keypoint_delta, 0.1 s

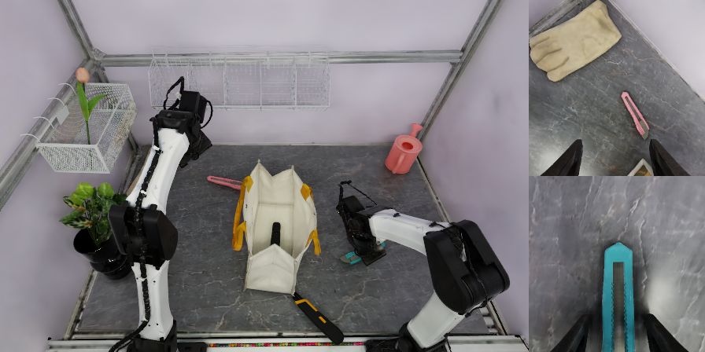R 317 851 398, 33 93 15, 42 0 -91, 52. L -220 633 608, -22 85 47, 72 -19 66, 61. Camera 866, 0 77 63, 100 0 0

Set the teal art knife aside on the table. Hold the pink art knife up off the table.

R500502498496502503500502495 L514573528445506489460485461
